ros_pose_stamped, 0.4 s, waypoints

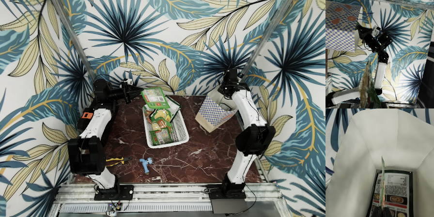R 513 -369 282, 60 -42 -68, -65 -75 -12, 3. L 403 157 395, 22 -98 3, 12 5 99, 4. Camera -103 64 880, 62 -2 -78, -1 -100 2
right_pose: {position: {x: 0.5126, y: -0.3694, z: 0.2822}, orientation: {x: 0.849, y: -0.345, z: 0.391, w: 0.087}}
right_gripper: {position: 0.0026}
left_pose: {position: {x: 0.4025, y: 0.1568, z: 0.3946}, orientation: {x: 0.687, y: 0.123, z: 0.032, w: 0.715}}
left_gripper: {position: 0.0041}

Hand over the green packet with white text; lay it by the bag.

right_pose: {position: {x: 0.5098, y: -0.3750, z: 0.2289}, orientation: {x: 0.869, y: -0.400, z: 0.290, w: 0.024}}
right_gripper: {position: 0.0000}
left_pose: {position: {x: 0.4035, y: 0.1570, z: 0.3951}, orientation: {x: 0.688, y: 0.124, z: 0.031, w: 0.714}}
left_gripper: {position: 0.0000}
